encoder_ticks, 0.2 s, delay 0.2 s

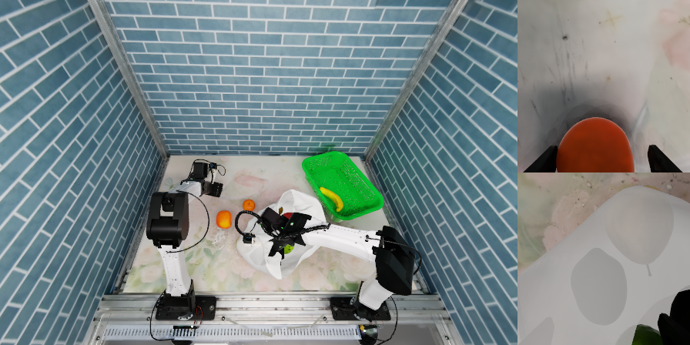R joints 59 98 71 -45 -8 -27, 176 27 88, 3 33 -94, 100 -6 1, 86. L joints -1 117 75 -14 8 12, 499 274 33, 56 -15 -82, -26 -97 0, 75. Camera -111 74 889, 64 -2 -77, 0 -100 2
2714,3164,2850,1537,1955,1739,86,2041,3382,2905,1892,2139,2180,75

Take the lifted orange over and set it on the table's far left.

2726,3244,2806,1650,1934,1694,86,2041,3379,2908,1885,2140,2180,76
